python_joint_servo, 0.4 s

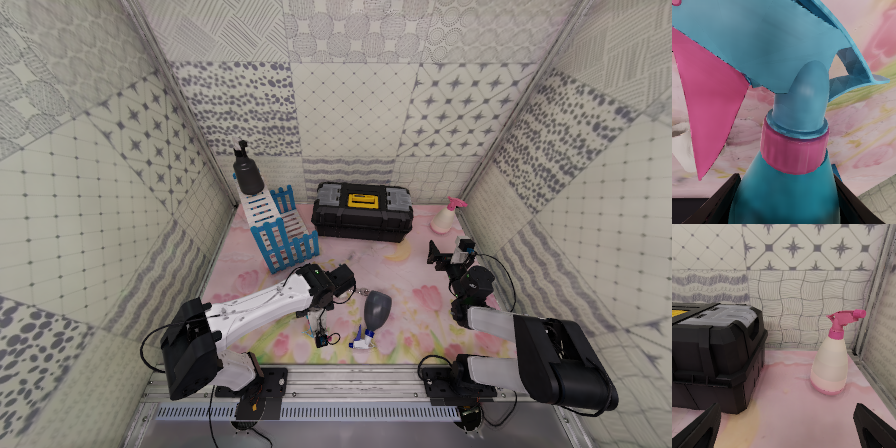R joints -5 80 16 63 -6 0, 376 -325 179, 100 0 -2, 0 -100 0, 94. L joints -54 87 65 -69 -19 112, 192 135 111, 23 19 -96, -26 96 13, 62. Camera -46 61 801, 64 0 -77, 0 -100 0
right.servo_j([-0.085, 1.397, 0.280, 1.106, -0.104, -0.003])
right.gripper.move(0.094)
left.servo_j([-0.937, 1.519, 1.134, -1.204, -0.324, 1.950])
left.gripper.move(0.062)

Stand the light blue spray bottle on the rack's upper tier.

left.servo_j([-0.841, 1.481, 1.196, -1.143, -0.242, 1.889])
left.gripper.move(0.056)
